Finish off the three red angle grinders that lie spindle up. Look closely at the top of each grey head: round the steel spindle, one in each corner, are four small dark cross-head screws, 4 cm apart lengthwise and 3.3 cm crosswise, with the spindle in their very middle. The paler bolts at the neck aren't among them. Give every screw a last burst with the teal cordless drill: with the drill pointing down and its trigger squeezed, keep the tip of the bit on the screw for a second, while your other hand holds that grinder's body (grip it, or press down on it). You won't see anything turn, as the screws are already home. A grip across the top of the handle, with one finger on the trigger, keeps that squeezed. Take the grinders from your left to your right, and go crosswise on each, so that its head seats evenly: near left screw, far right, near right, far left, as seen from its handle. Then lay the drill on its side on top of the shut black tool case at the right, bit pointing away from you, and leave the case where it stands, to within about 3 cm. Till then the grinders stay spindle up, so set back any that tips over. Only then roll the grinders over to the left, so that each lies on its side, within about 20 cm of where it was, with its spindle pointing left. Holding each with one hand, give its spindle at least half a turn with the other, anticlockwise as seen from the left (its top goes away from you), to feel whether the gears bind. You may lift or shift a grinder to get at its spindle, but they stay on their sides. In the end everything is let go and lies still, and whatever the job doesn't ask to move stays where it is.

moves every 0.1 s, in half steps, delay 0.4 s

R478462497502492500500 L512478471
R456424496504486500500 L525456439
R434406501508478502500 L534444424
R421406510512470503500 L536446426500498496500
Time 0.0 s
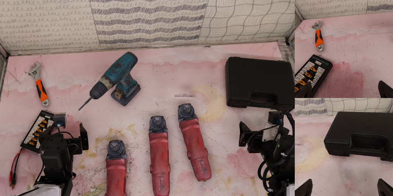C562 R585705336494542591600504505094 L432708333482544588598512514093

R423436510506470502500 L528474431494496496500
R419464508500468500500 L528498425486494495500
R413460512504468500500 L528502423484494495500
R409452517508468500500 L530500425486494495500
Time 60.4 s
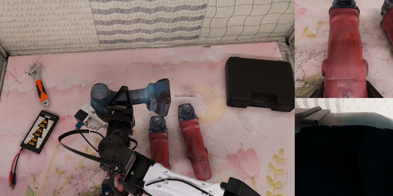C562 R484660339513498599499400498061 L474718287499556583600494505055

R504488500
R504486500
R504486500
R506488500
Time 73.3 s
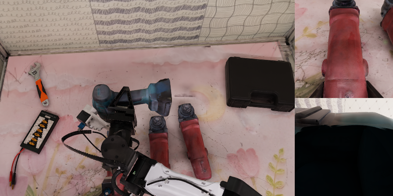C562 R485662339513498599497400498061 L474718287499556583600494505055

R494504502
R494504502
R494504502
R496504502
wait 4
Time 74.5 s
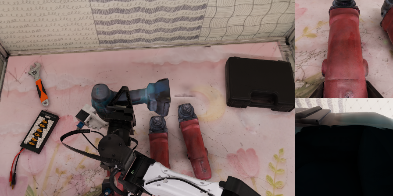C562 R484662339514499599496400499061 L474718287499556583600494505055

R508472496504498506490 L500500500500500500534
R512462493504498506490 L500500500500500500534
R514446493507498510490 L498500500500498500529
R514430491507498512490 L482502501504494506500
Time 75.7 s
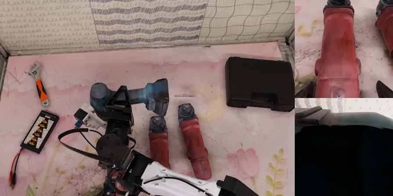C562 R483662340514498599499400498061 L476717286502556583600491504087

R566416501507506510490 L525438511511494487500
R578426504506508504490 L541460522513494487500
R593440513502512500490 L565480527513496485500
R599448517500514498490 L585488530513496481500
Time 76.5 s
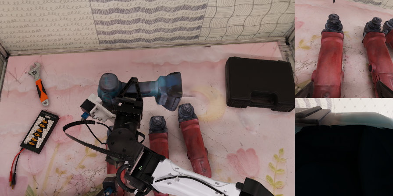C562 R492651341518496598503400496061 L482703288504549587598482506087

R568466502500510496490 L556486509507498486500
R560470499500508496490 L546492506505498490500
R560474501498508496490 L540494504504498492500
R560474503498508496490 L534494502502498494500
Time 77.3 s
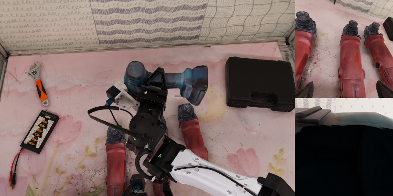C562 R507651346528498596499400498061 L501702292507543590596472506087

R526488495498502496490 L504502500
R524488495 L504502500
R522488497 L504502500
R520492499498502496490 L504502500
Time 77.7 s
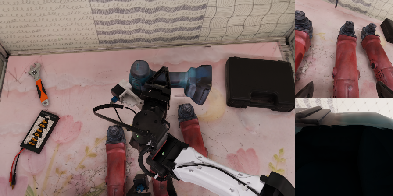C562 R510652347530499595497400500061 L503702292507543590595470506087

R520492499 L504500500
R520494499
R520496499
R520496499
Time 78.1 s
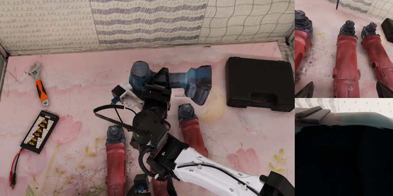C562 R510652347530499595496400500061 L503702292507543590595471506087

R520496499
R520496499
R520496499
R518494499
R514488497
R508478496
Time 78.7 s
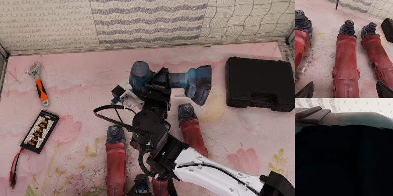C562 R510653347530499595496400501061 L503702292507543590595471506087

R504476494
R502476494
R502484496
R498494498
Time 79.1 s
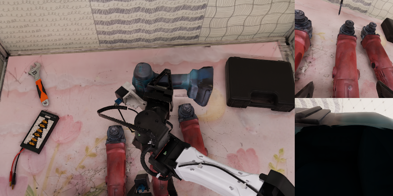C562 R512655348531500595493400503061 L503702292507543590595471506087

R496502500
R496506500
R496506500
R496506502
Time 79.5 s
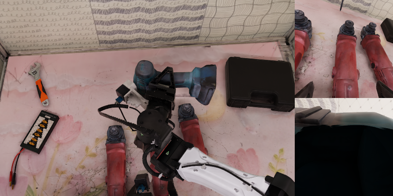C562 R513652347531499595494400501061 L504702292507543590595470506087

R498506502
R498506502
R498504502
R498504502
R498504502
R498506500 L508516502490506499500
R500506500 L514534505480510499500
R504506494502500502490 L522554509478510499500
R509508488502498502490 L525568513482510499500
R513508477504498504490 L527568511488508499500
R520502469504496504490 L528558509492506496500
R522486459506494508490 L522540509496506496500
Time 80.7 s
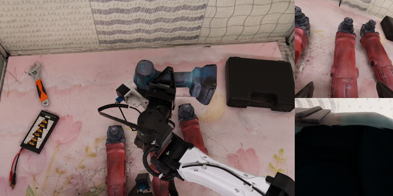C562 R513651347531499595495400501061 L505704292509545589595470506087

R523470451509494513490 L518530509496504494500
R521462449511492517490 L512516509496504496500
R519466449511492517490 L506510504
R516476455507492510490 L502506502
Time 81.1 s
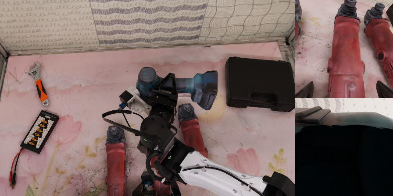C562 R515657345531500595493400502061 L507714293510550586596472506087

R512486461506494508490 L500508502
R505492472504494504490 L500508502496502500494
R501496480 L498508502496502500494
R501500488500498500490 L498508500496502502460
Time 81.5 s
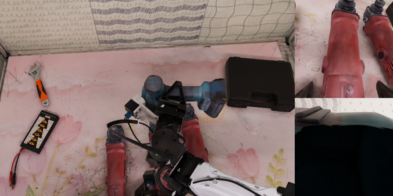C562 R519655338528498596497400499061 L509716294511550586595470505087

R502502494 L498508498498502502460
R502504500498500500490 L498506498498502502460
R504508502 L500504498500502500460
R504512504498500498490 L500504498500502500460
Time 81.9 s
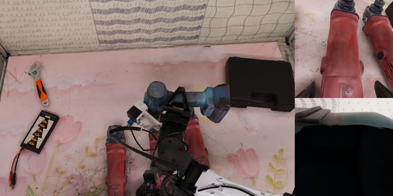C562 R520655335526497597499400497061 L510716295512550586595469505074

R504514506496502496490 L500504498500502500460
R500516504
R500518506
R498520506496500496490
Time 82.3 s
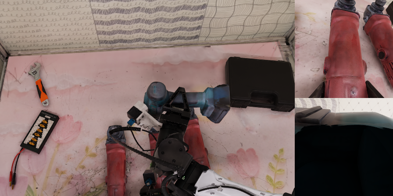C562 R520655335526497597499400497061 L509717295512551586595470505056

R498520506496500496490
R498520506496500496490
R498520506496500496490
R498520506496500496490
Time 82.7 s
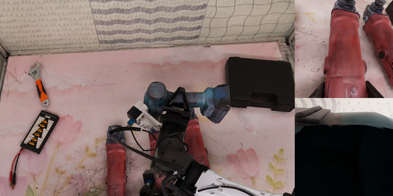C562 R520655335526497597499400497061 L509717295512550586595470504056

R498520506
R498518504496500496490
R498518504496500496490
R498512502
R498508500
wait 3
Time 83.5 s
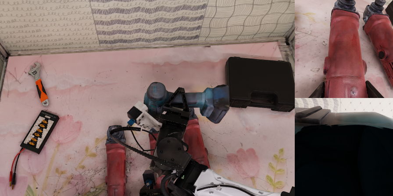C562 R520657335526498597498400499061 L509717295512550586595470504056

R500502500
R502504502
R500508504498502498490
R500512506
R500514506
R498512506498502496490
R498508504
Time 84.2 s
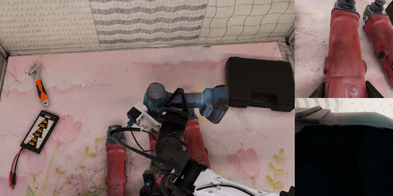C562 R519658336526498597497400499061 L509717295512550586595470504056

R498504504
R498502502
R500498502500500500490
R500498502
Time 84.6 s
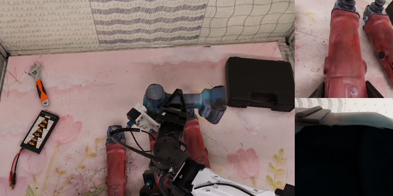C562 R519661336526499597495400501061 L509717295512550586595470504056

R498502502500500498490
R500508502
R502512502498502496490
R502514502
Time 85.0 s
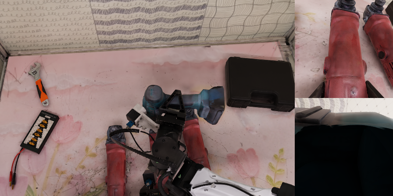C562 R518662337526500597494400501061 L509717295512550586595470504056

R502518500496502494490
R502520500496502494490
R502522500496502494490
R502520500496502494490
